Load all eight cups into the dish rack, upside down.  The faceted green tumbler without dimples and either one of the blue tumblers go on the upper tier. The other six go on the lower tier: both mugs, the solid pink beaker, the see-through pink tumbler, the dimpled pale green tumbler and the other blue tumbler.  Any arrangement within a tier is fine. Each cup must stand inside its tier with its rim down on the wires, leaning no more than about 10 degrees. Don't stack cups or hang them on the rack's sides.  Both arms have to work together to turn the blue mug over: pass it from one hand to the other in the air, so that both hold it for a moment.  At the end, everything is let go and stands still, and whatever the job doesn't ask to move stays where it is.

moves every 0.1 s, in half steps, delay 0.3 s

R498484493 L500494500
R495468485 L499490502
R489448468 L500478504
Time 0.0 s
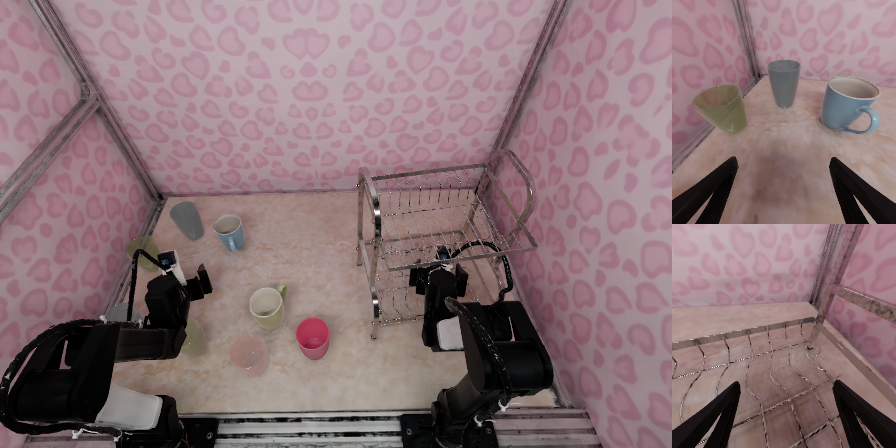C551 R567702381524530592597493477094 L395700378475532591597501526094

R483436453 L501464509
R480456433 L503452514503500499500
R483482419494504500500 L502448518
R490508430489506500500 L501458515500500500500
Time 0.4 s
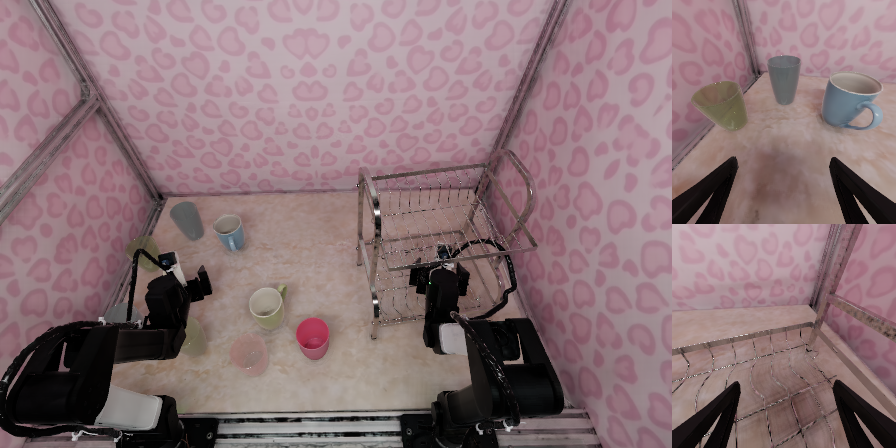C551 R566696378523529593597493478094 L395701377475535590597502526094

R495514428487506500500 L501466513496502499500
R497510424489506500500 L504468512494502500500
R495492421491498501500 L508464518492504499500
R497480428492494504500 L511460521492504499500
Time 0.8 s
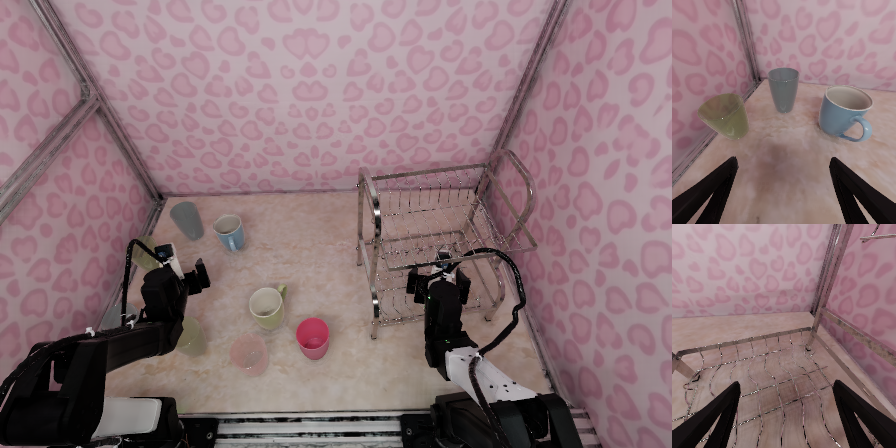C551 R561689368521526594598494480094 L395695379475534591597502526094

R499476435488488504500 L513468522488504498500
R491474439483480504500 L518476522484506496500
R483462438485472507500 L521484523482508496500
R477456431488468510500 L522490526481508495500
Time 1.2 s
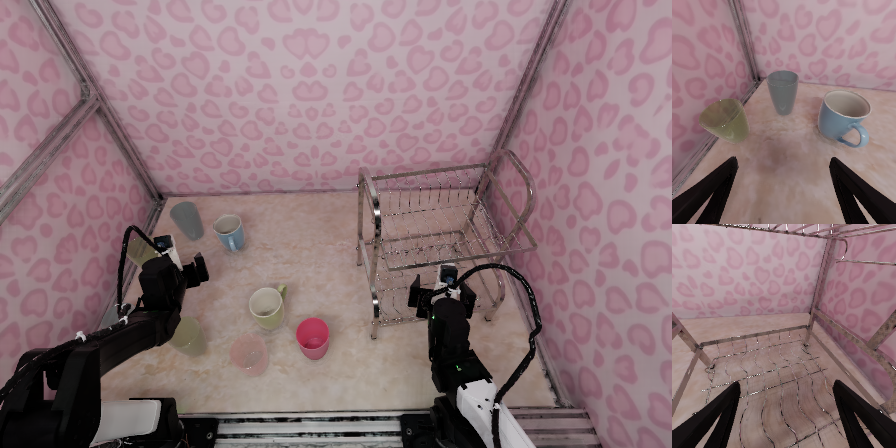C551 R560683357518524595598495483094 L395691381475538589597503525094

R472472443488472508500 L520500520482506496500
R454490451489470519500 L522506521480506497500
R440502456488470532500 L523508524478508496500
R433502462492474544500 L525500531476508495500
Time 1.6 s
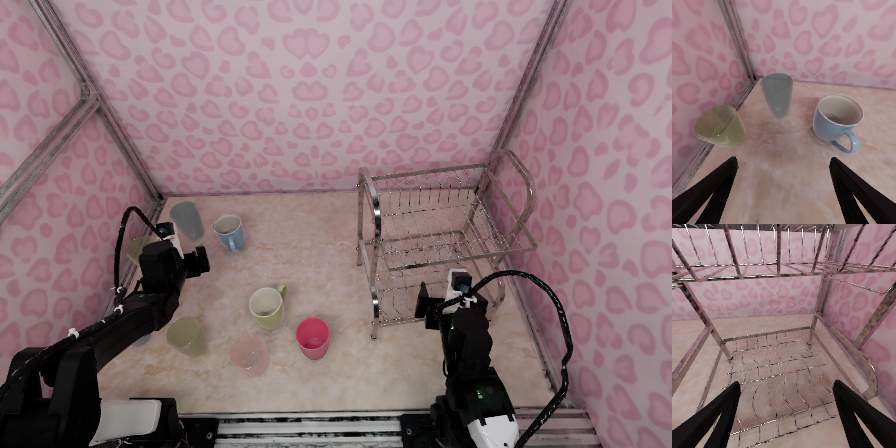C551 R559675348507525596600500493094 L397687385478545587597504523094

R431492468496478552500 L527496531477508493500
R436490478494486555500 L528498528476508495500
R442490483493492559500 L529504526474508495500
R445486486493496559500 L528508523472508494500
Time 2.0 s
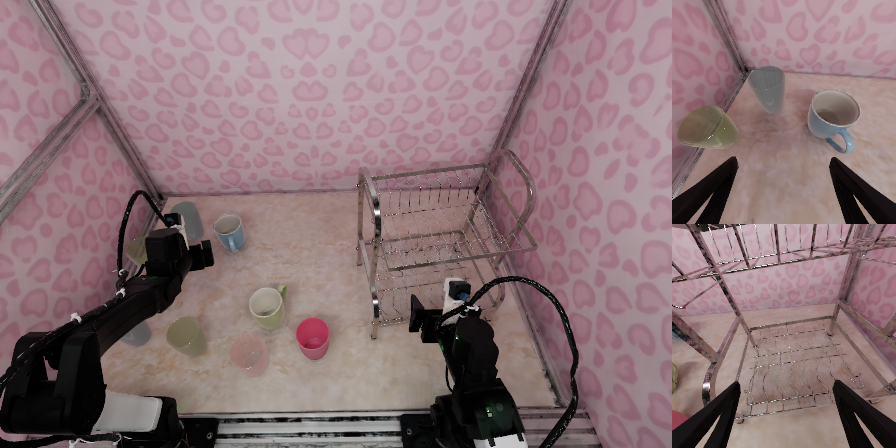C551 R549677341486531594598516509094 L401687390482555582598505519094

R450486490491498559500 L528508523472508494500
R449480494491500559500 L526506521472508494500
R448474496491500559500 L527506519472508494500
R439464496490498560500 L528504517472508494500
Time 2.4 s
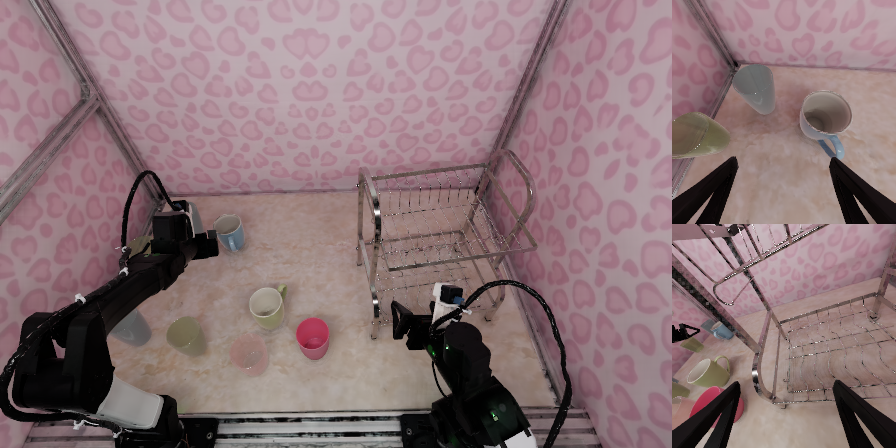C551 R537677338468532589589542517094 L404687395486564575599505515094

R437458498490498560500 L528506517472508496500
R432452498490498560500 L529508515474508496500
R430444499490496560500 L527508512474508496500
R427440500489498562500 L527510508474506495500
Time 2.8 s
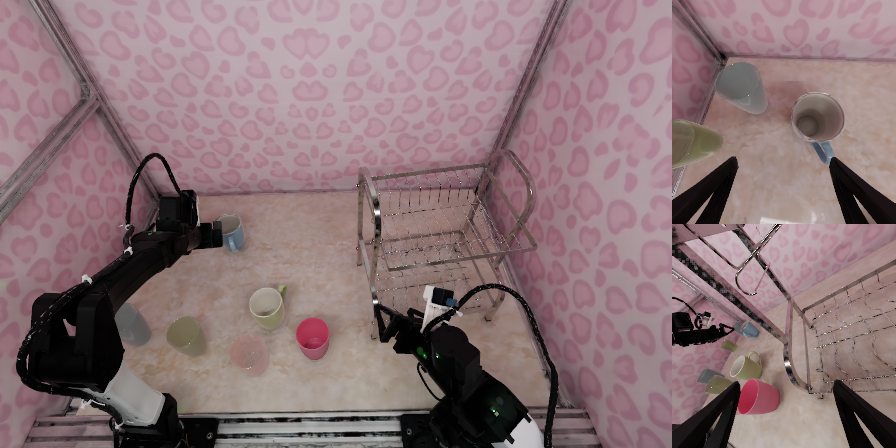C551 R528676335456530584577562518094 L406687400489572569599504511094

R425438502489498562500 L525508507474506495500
R447442504496500550500 L519508501480504497500
R448442502496500552500 L520510499478506496500
R441440499494498555500 L522510500478506496500
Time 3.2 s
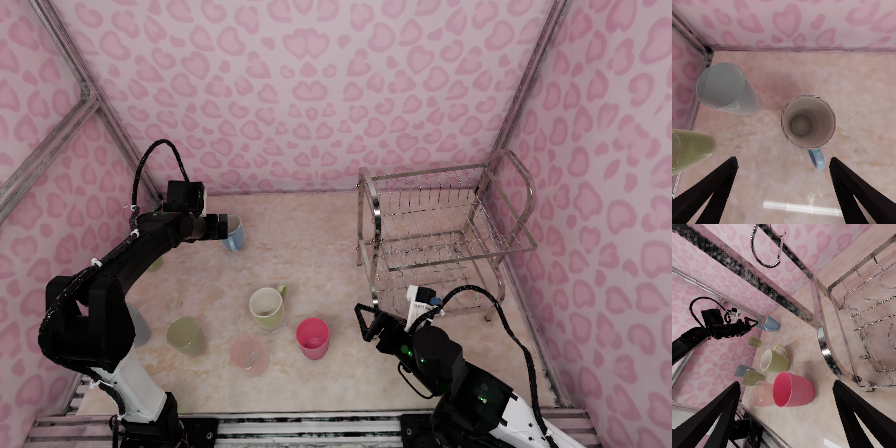C551 R513674332442527577557581515094 L410687404493579560600504507094

R450452496494498545500 L518506503482504496500
R445460494492496544500 L521508501482504497500
R447456493491498548500 L520510497480506497500
R452458492492498544500 L520508499482504497500
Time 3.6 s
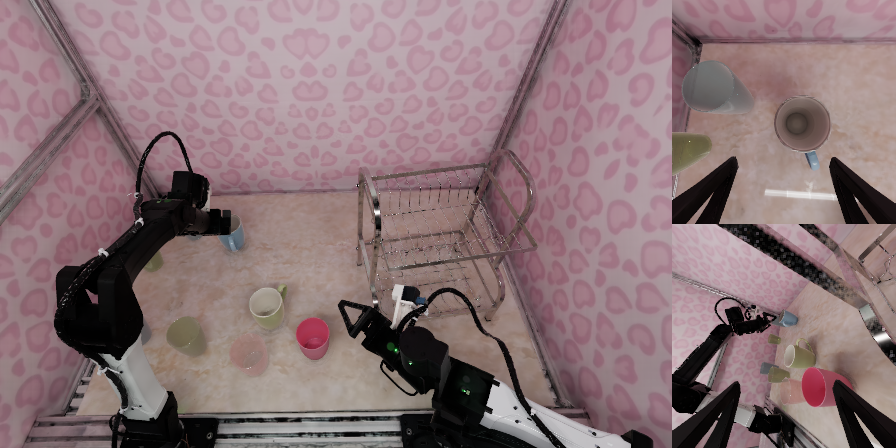C551 R505670331435520573542590512094 L411687406494583555600503505094

R457462490493498542500 L517508496482504496500
R466458494493500540500 L516508491484504498500
R471460493495500537500 L515508493486504497500
R474464495496500533500 L515508495486504497500
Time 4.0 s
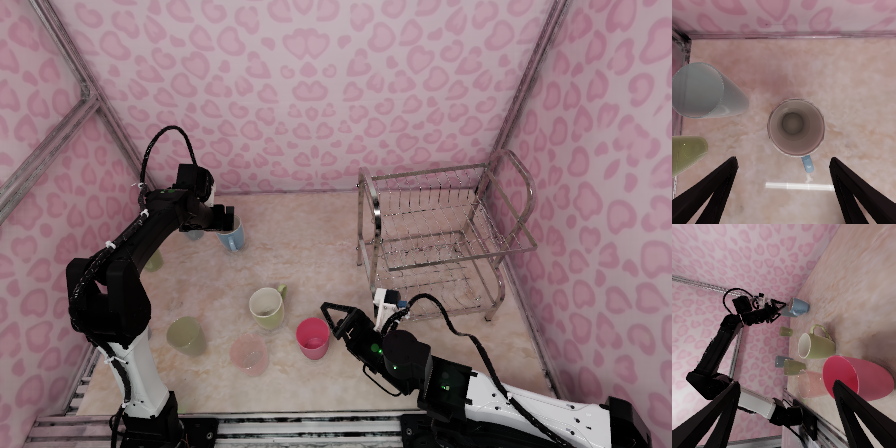C551 R495670329429516568527596506094 L413688408496587549600503503094

R486466497498502527500 L511508493488502498500
R490470498500502523500 L511506493490502498500
R493472497499502521500 L510506491492502499500
R489474496499500521500 L511506493492502499500
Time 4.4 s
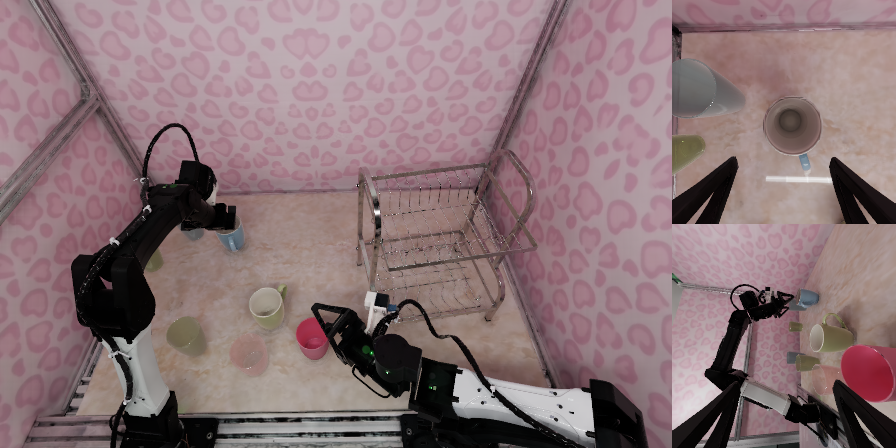C551 R489668327426511566516599502094 L415688408497589545600502502094

R487478495497500520500 L511506498492502499500
R487480495497500520500 L511504498492502499500
R489480496499500519500 L510504497492502499500
R496480499501502515500 L508504495493502497500
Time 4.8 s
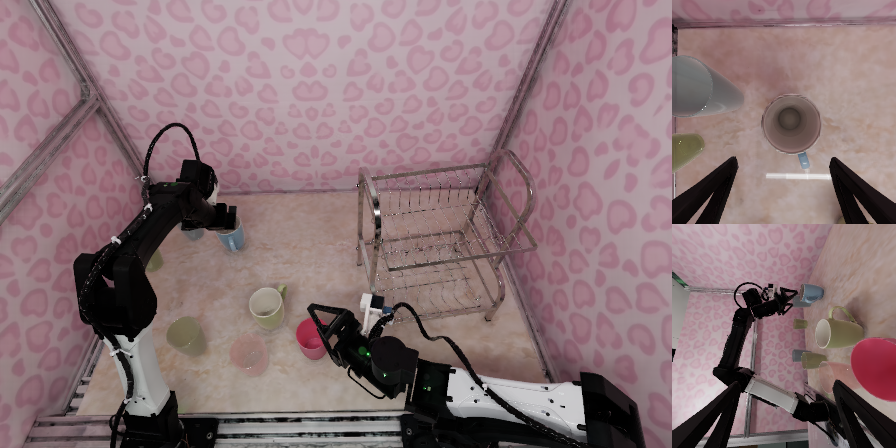C551 R488667326425508565511599500094 L415688407498590544600502502094

R502478501501502513500 L508504495494502498500
R504476501502502511500 L507506494
R504480501503502510500 L506504496
R504480501504502508500 L505504498
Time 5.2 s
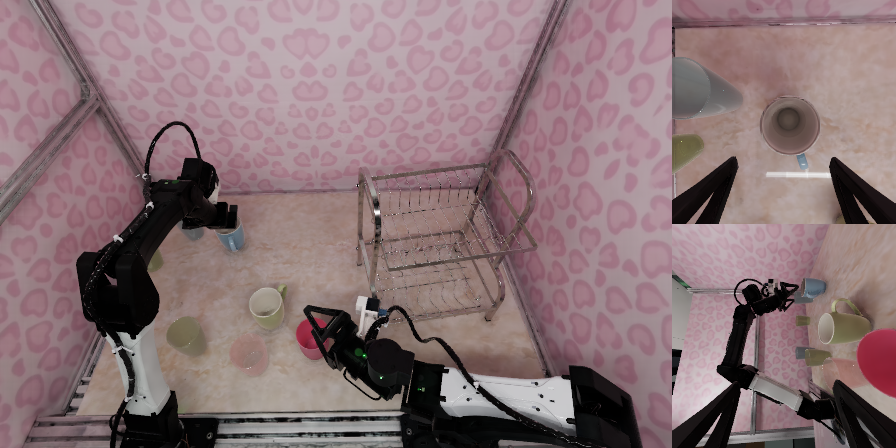C551 R486668326423506564507600498094 L415688408498590543600501502094

R504484501504502508500
R504488501
R504492501
R502496501
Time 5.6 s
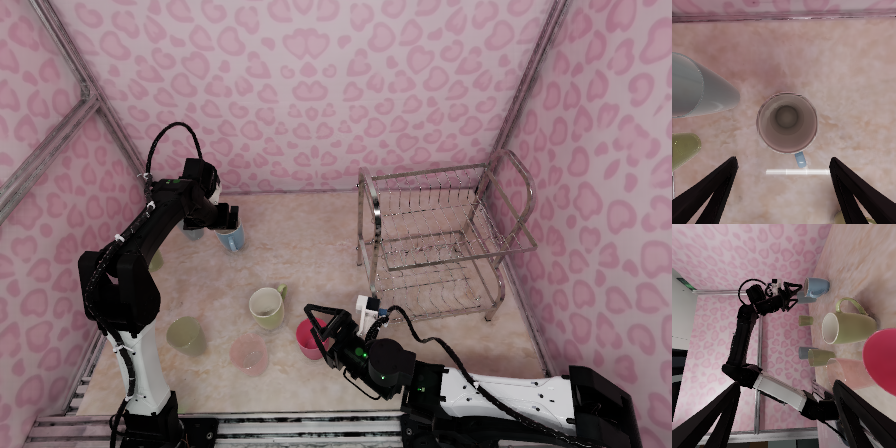C551 R486666326423504564504600499094 L416689407499591541600501501094

hold
hold
hold
hold
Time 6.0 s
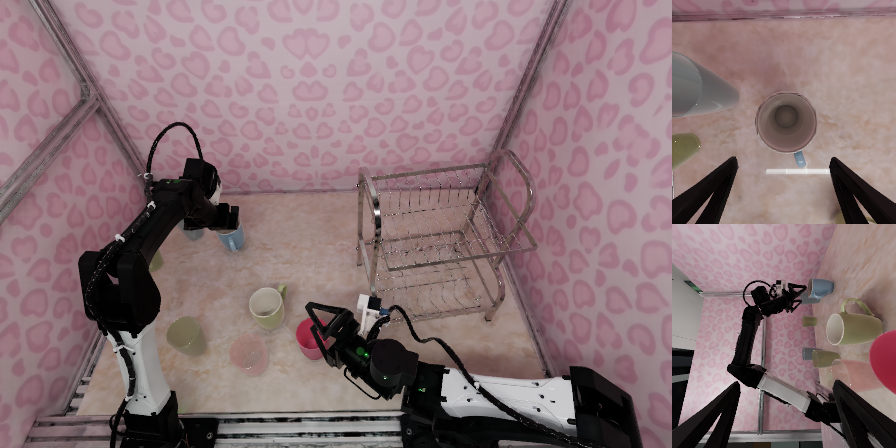C551 R486665326424501565501600499094 L416689407499591541600501501094

L504514506
L507528511
L508546518
L506560524
L503552516
L500546522
L501534526
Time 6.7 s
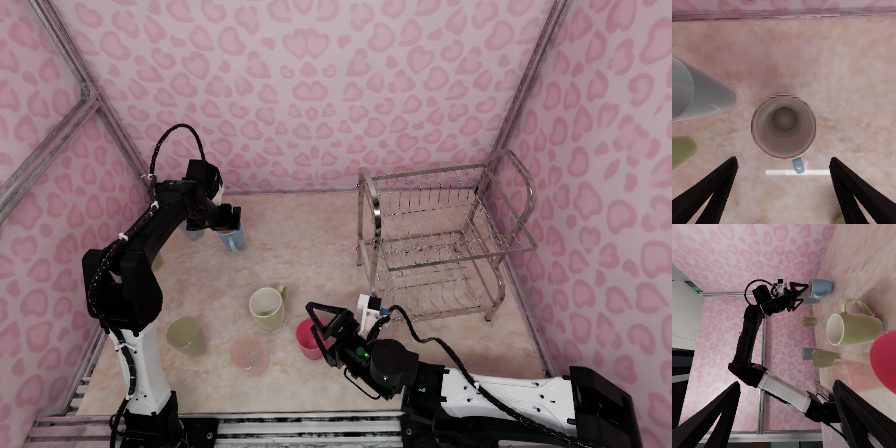C551 R486665326424501565501600499094 L417693409499591540600501500094

L499530532
L498522529
L498510529506500500500
L498502527506500500500
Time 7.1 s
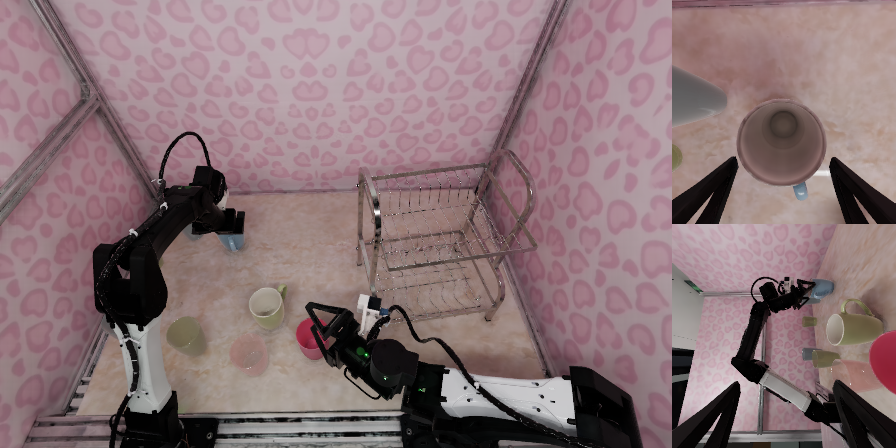C551 R486665326424501565501600500094 L418699411499592539600501500094

L496502526506500500500
L496506526
L496510522
L494510521
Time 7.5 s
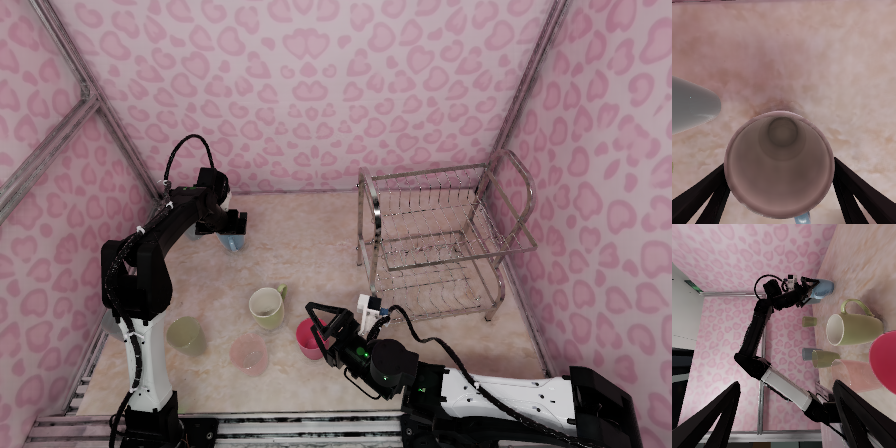C551 R486665326424501565501600500094 L418702414499592539600501500094

L494504517
L495500513
L496496511
L496496511
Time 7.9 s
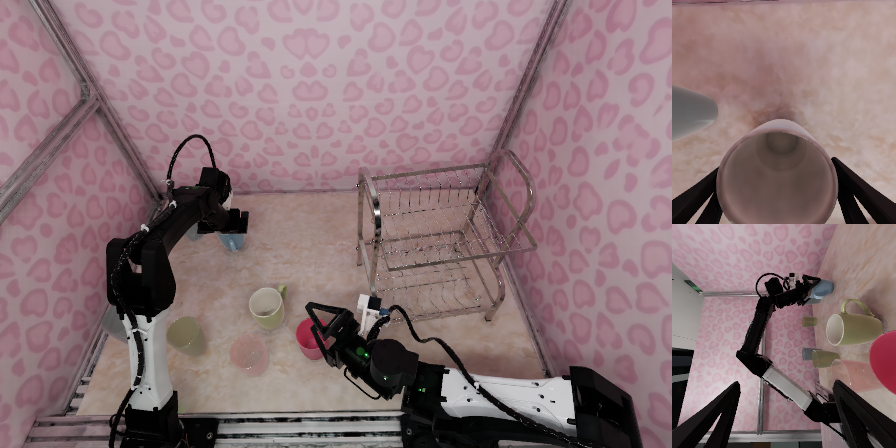C551 R486665326424501565501600500094 L418704416499592538600501500094

L496496511
L496496509
L496496509
L498498506
L499498504
hold
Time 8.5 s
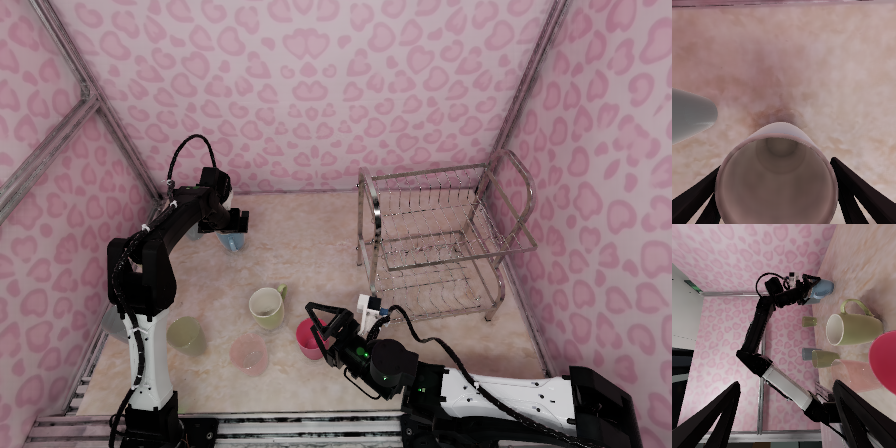C551 R486665326424501565501600500094 L418704417499592539600501501094

hold
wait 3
L498502499500500500460
L498502499500500500460
L501502498500500500460
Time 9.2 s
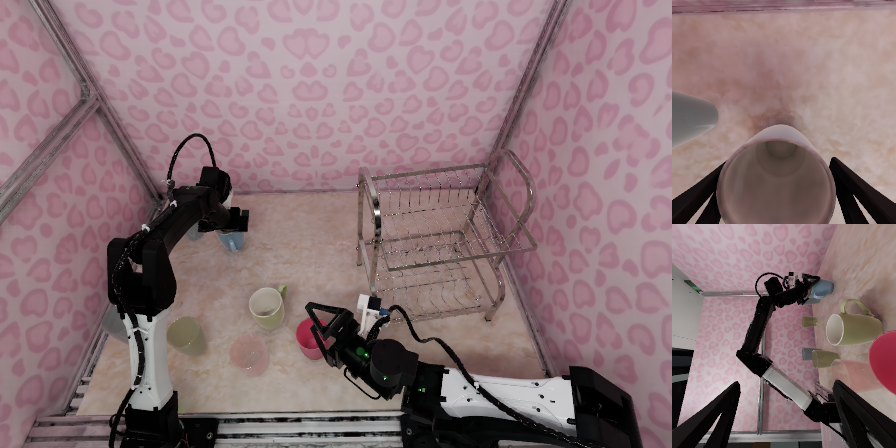C551 R486665326424501565501600500094 L418704417499591540600501500094

L501500498500500500460
L501502498500500500460
L501492498
L500482500
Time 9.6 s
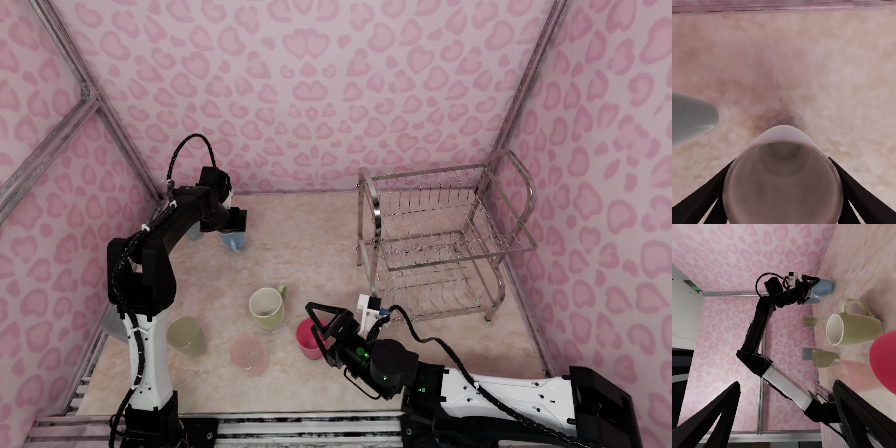C551 R486665326424501565501600500094 L418704418499591541600501500083

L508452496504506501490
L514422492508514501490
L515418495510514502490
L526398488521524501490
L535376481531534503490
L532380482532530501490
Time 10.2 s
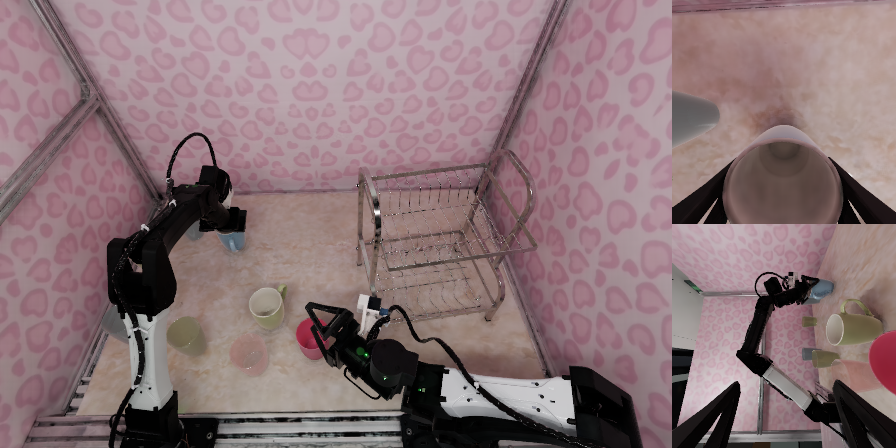C551 R486665326424501565501600500094 L418703417499592539600502498083

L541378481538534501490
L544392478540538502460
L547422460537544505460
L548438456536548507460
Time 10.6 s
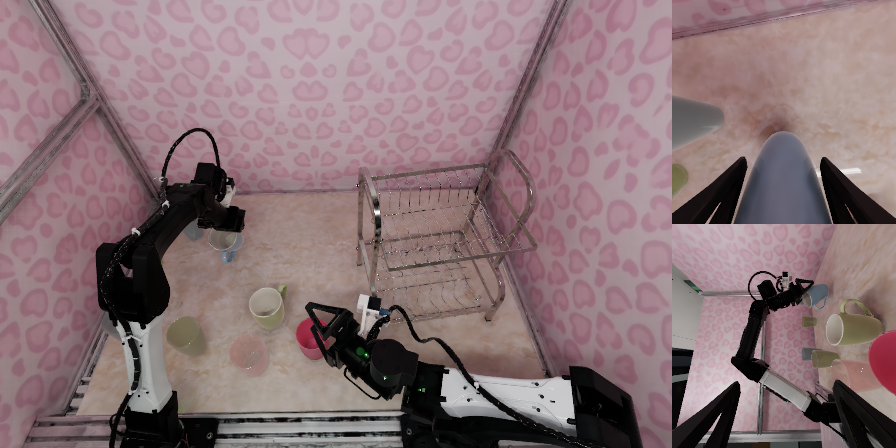C551 R486665326424501565502600500094 L421694414503589545599504486060

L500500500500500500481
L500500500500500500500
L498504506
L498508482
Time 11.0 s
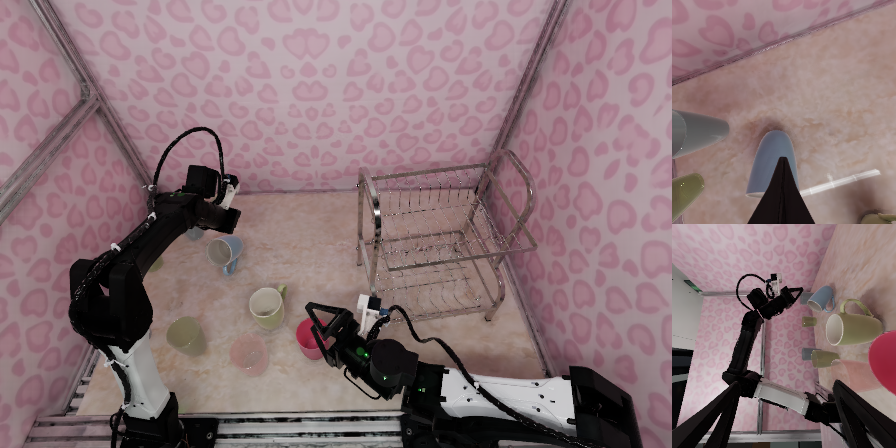C551 R486665326424501565502600500094 L425686408510583555595509469000

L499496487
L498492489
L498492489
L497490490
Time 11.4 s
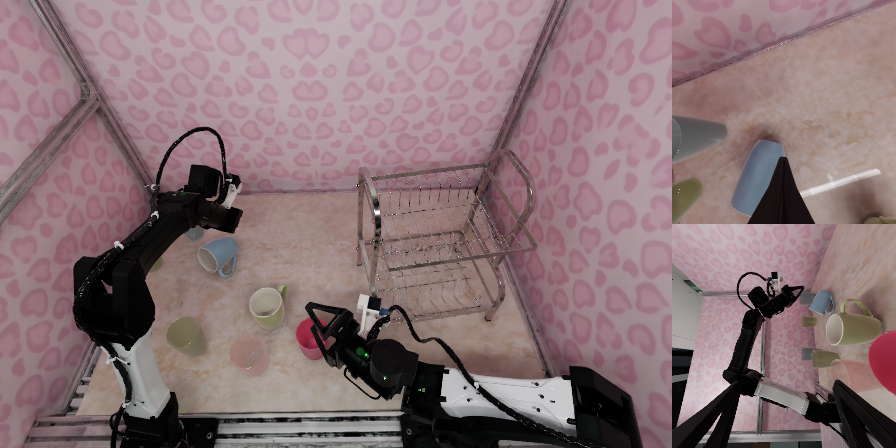C551 R486665326424501565502600500094 L426687409511584554595508469000

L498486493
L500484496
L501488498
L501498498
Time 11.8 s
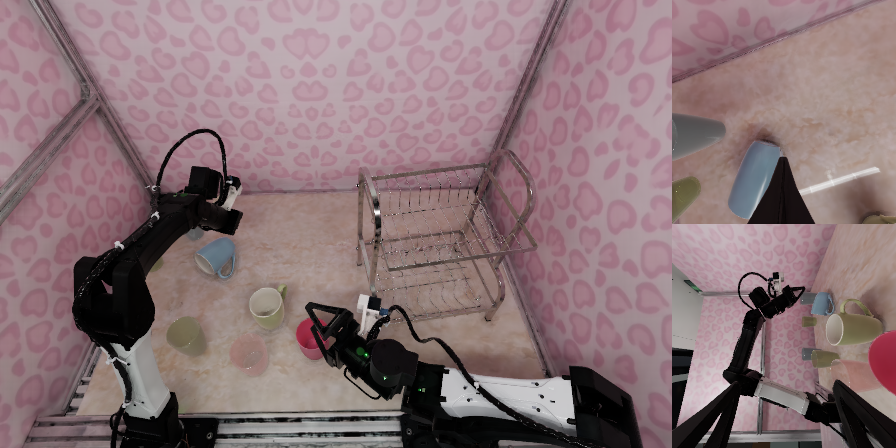C551 R486665326424501565502600500094 L426688408511584553595508469000

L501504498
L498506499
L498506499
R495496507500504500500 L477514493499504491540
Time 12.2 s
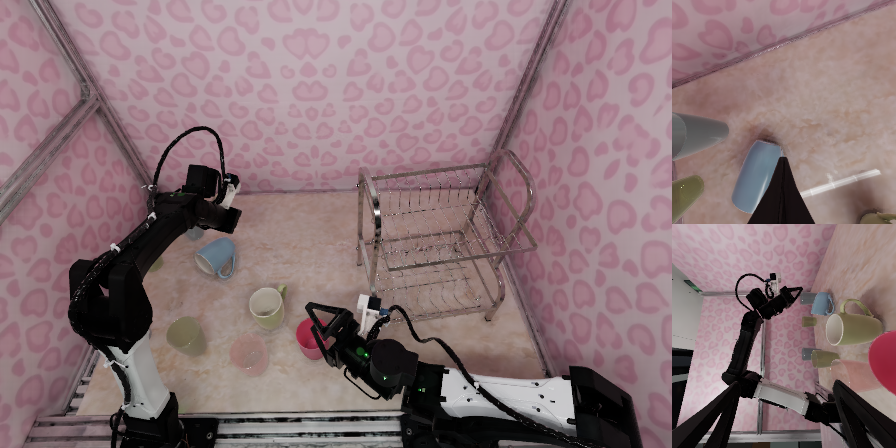C551 R486665326424501565502600500094 L426686408511583555595508469000

R491490512500508500500 L458522486500510483540
R485480522500516500500 L436524478505516476540
R482460532502522505500 L431508478513520471540
R484446530503522510500 L456492486519524471540
R485444533504524512500 L469486480526528471529
R485442533504528512500 L474488473528528472512
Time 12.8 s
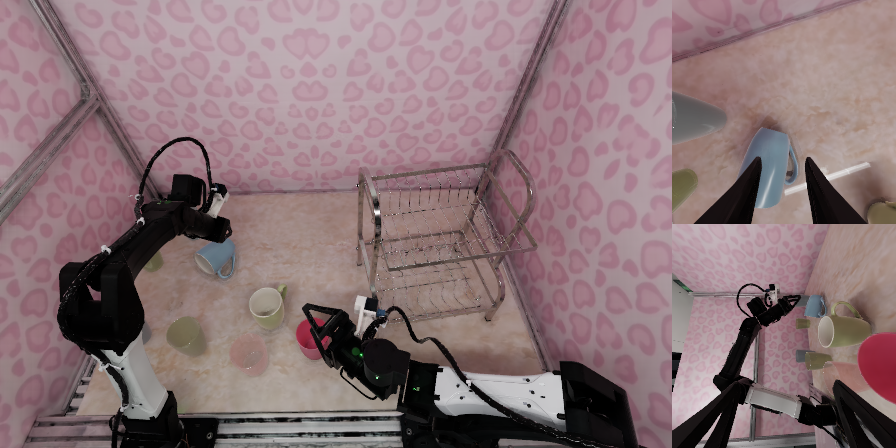C551 R484668327426506567507600498094 L416692403516585550595500470055

R482442536504530512500 L470494461528530472505
R487444529504524512500 L477486476526524478500
R491446529505524515500 L482494478529524481500
R492450527503524514500 L489502477530522482500
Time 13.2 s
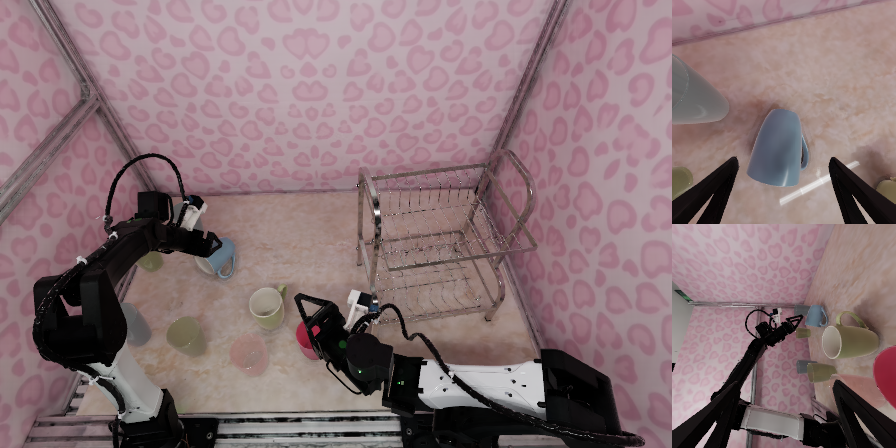C551 R480665332434508575509600498094 L405695395531578554593487464092

R488452526504522512500 L490512470528520483500
R490454522504520512500 L485506477525516484500
R496456518504516512500 L492496488528516489500
R497460514504514512500 L498490493527516491500
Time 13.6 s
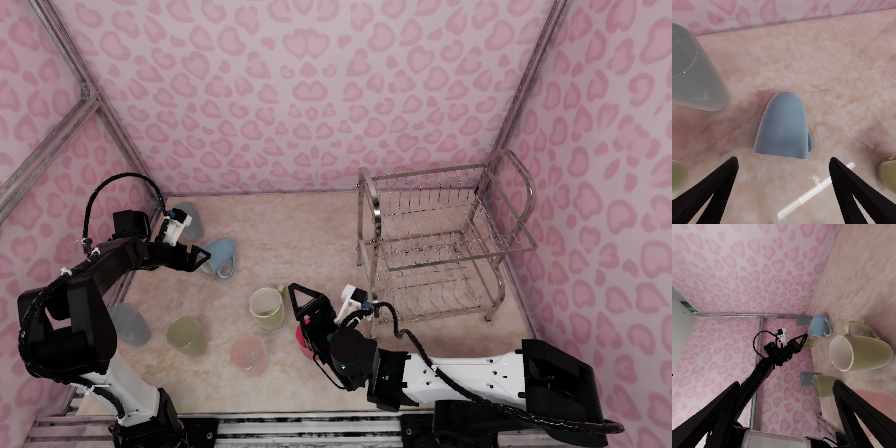C551 R478663336441507580508600498094 L400699389539572557590482460093

R496464509504512512500 L503492493524514492500
R495466509502510511500 L503492497522514493500
R495466507503508510500 L503492497520512493500
R495464507503508510500 L501492496519512494500
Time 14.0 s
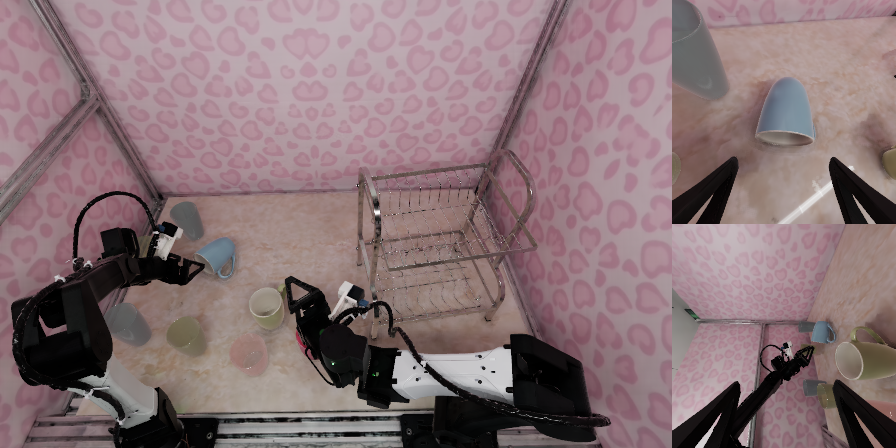C551 R477661338446505584507600498094 L397702384544566561588480457093

R495468507503508510500 L502492494517510494500
R495472507503508510500 L502494494517510494500
R496474505504506508500 L503490499517510496500
R497470503503506510500 L506488502514510497500
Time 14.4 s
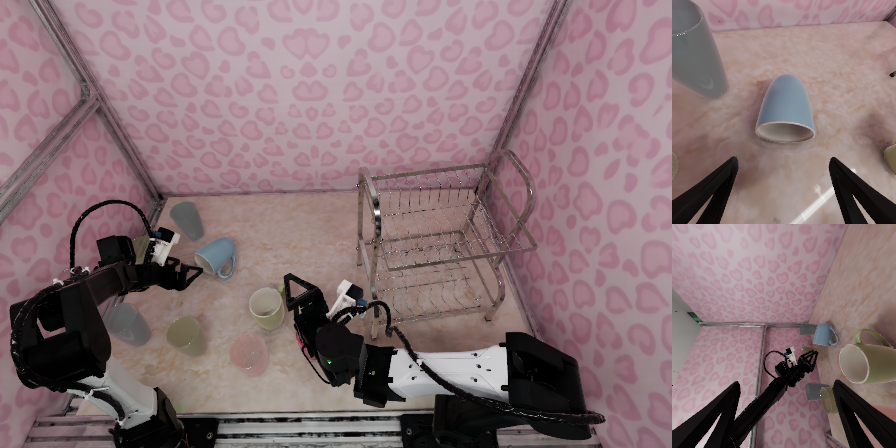C551 R476660339448505585506600498094 L396704382546563562587480455093

R497468501503504510500 L507484505512510496500
R497468501503504510500 L507486505512508496500
R497470501503504510500 L507486505510508495500
R497476501502504507500 L507486505510508497500
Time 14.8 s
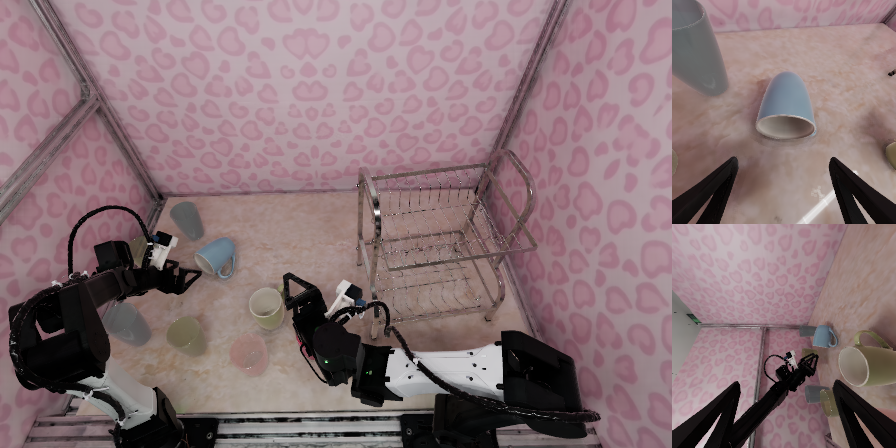C551 R476660340449505586506600498094 L396704381547561563587481455093

R500486500 L506490502508508496500
R500496500 L504492501505506498500
L501496503
hold
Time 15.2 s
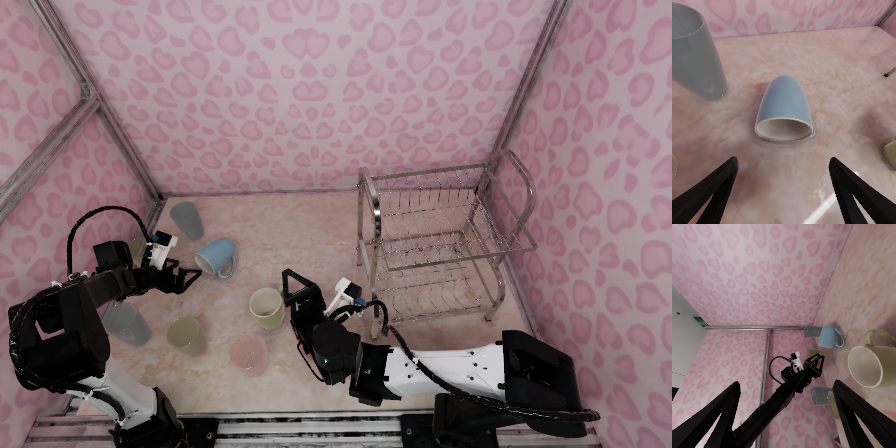C551 R475656340451502587502600499094 L396703382549559564586481452093

hold
hold
hold
hold
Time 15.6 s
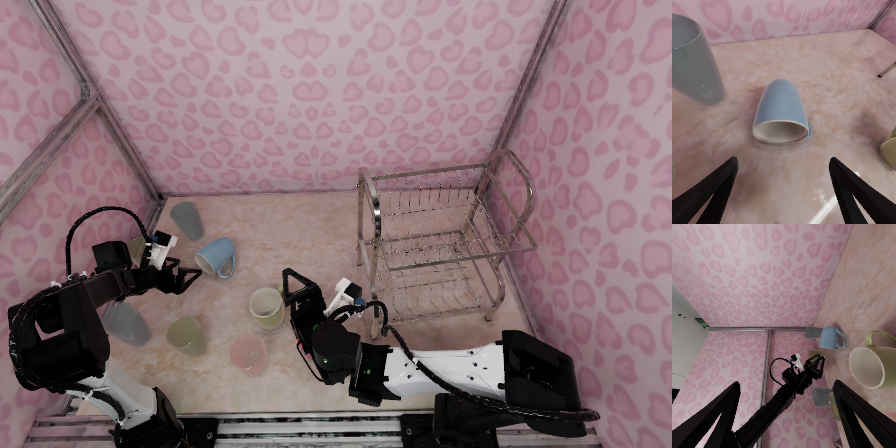C551 R476656340451502587502600499094 L397703382551557564585481450093

hold
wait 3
L500506500
L500504500
hold
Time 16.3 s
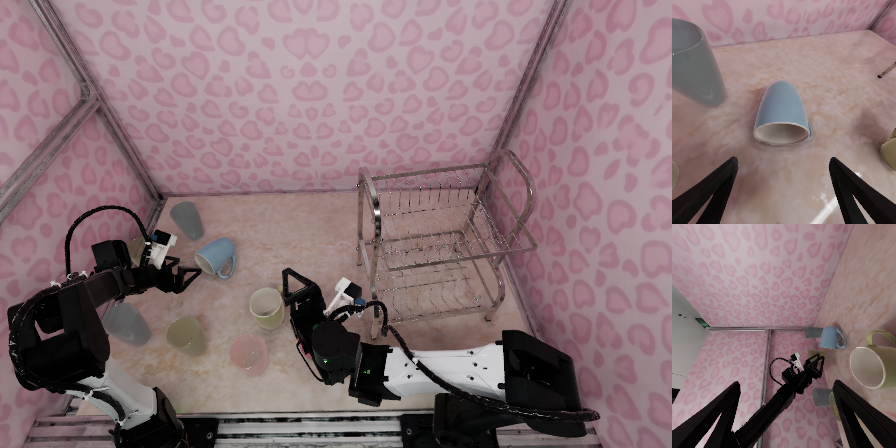C551 R476656340451502587502600499094 L396702382551557565585482450093

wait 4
L507502515495498502500
L513500533492498505500
L521508551491498507500
L531516554489496507500
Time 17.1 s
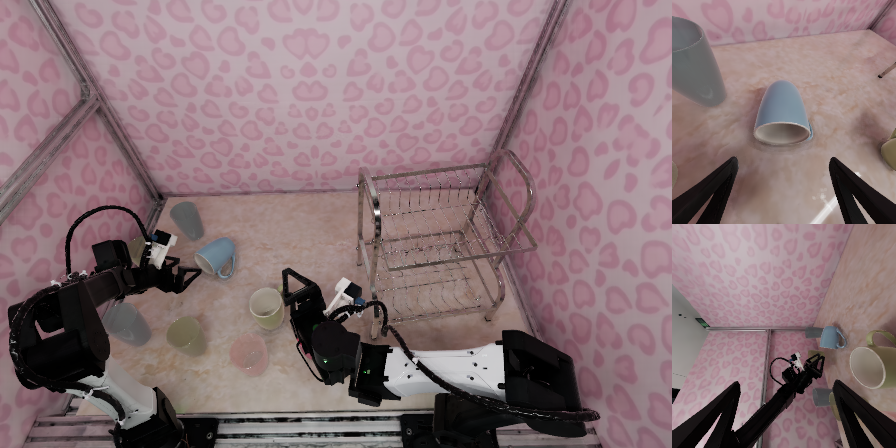C551 R476656340451502587502600499094 L396702382551557565585482450093

L520520533490494505500
L512530524492494504500
L507530522499494504500
L508532524501494503500
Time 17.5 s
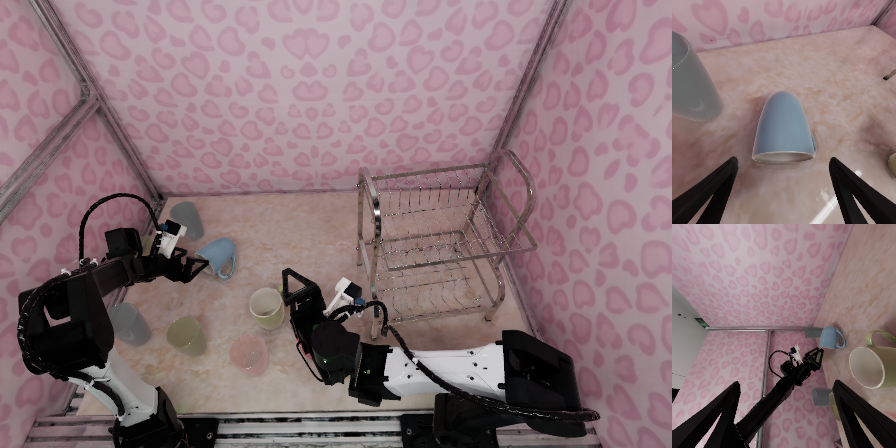C551 R476656340451502587503600499094 L401703390551560562584482449093

L509526522
L509522516
L507522511
L508524507
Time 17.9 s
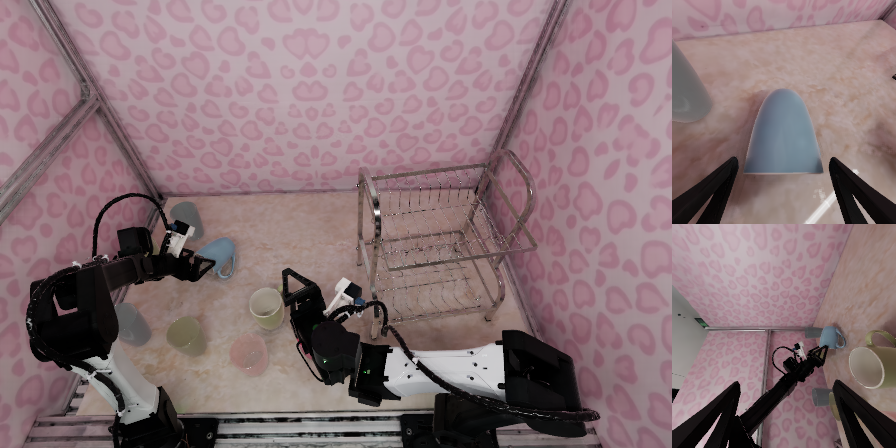C551 R476656340451502587503600499094 L403708393550562561585481450093

L509528504
L509530499
L509530499
L507526498
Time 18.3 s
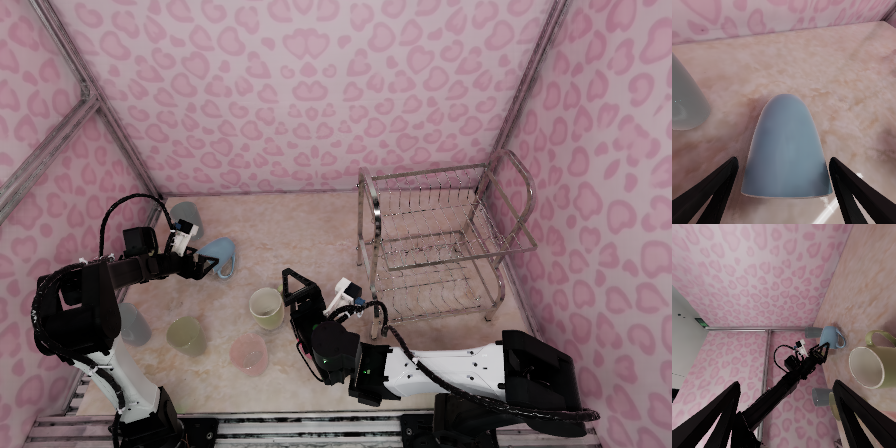C551 R476656340451502587503600499094 L404709395549561562585482450093

L505520498
L503516497
L502514494
L503516493
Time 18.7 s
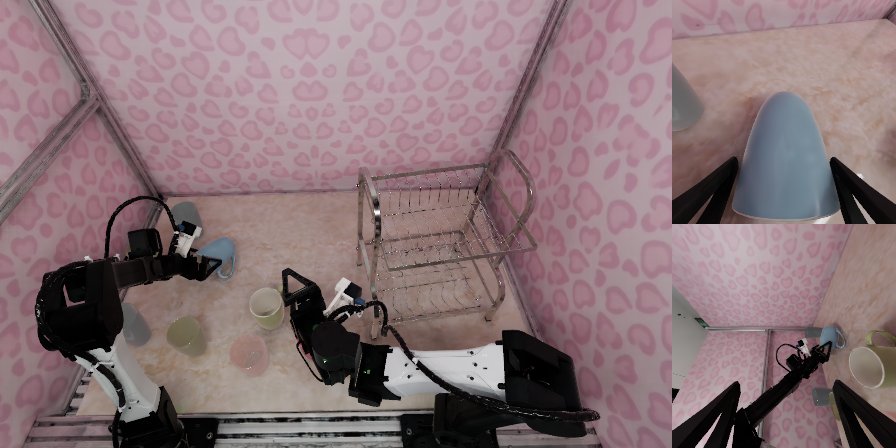C551 R475656340451502587503600499094 L405712396549561562585482450093

L502514494
L501508498
hold
hold
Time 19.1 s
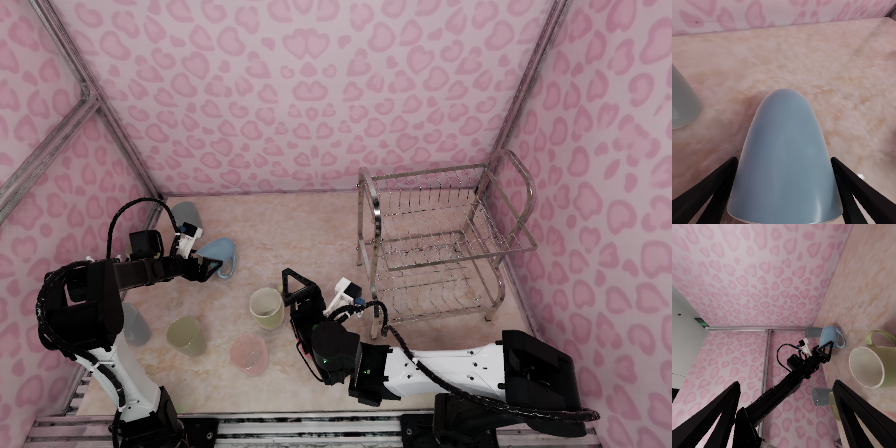C551 R475656340451502587503600499094 L405713395549562562585482451093

hold
hold
L501500498498502499460
L501500498498502499460
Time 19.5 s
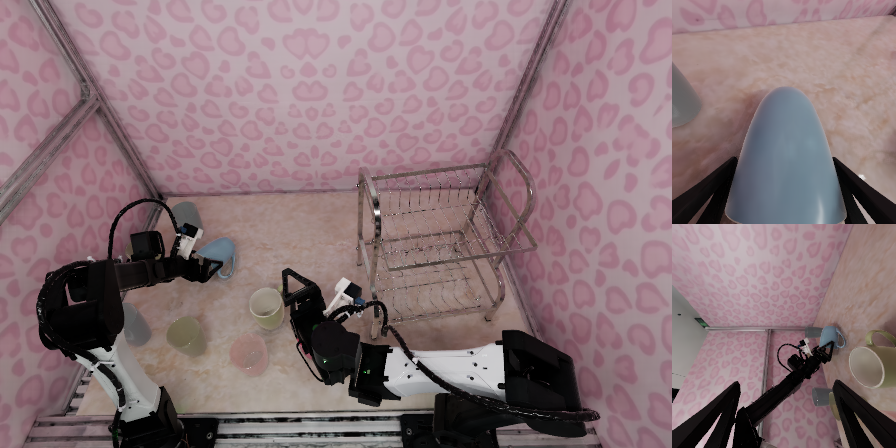C551 R475656340451502587503600499094 L405713395548562562586483452093

L501500498498502499460
L501500498498502499460
L501500498498502499460
L503478499500502500490
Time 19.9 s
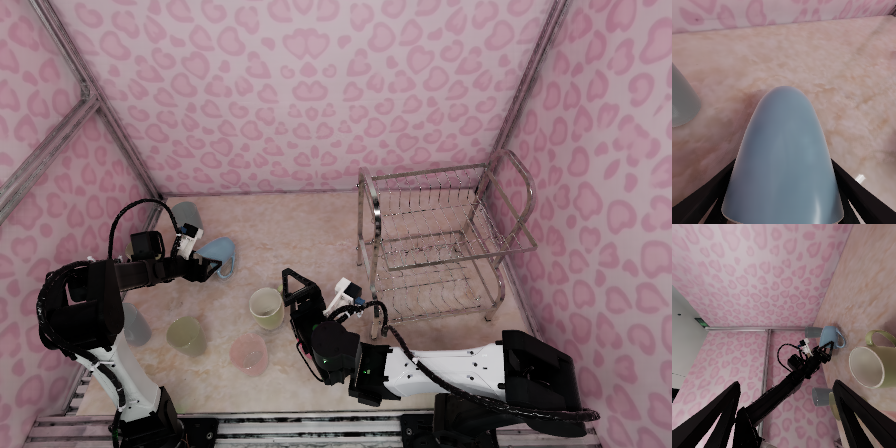C551 R475656340451502587503600499094 L405713395548562562586482452082

L504458500501502503490
L512432496509508510490
L522406493520512516490
L523400496526512516490
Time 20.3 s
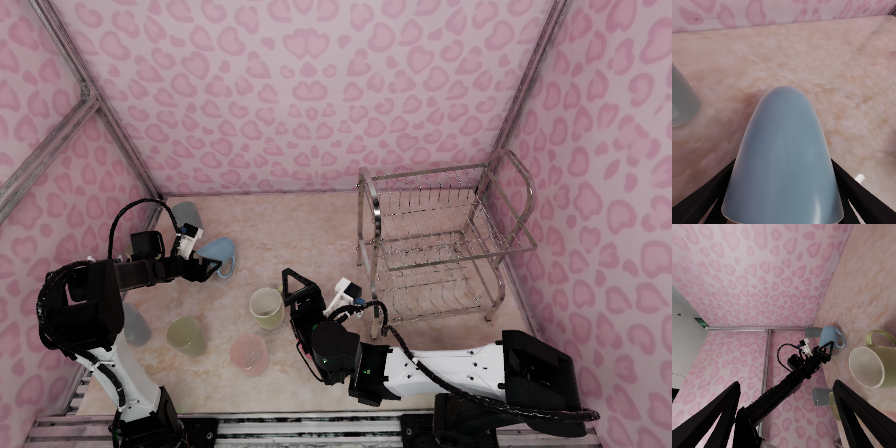C551 R475656340451502587503600499094 L405713395548562562586482452082

L530390500539516521490
L533392497548518526490
L540402490552522532490
L541402492559524535490
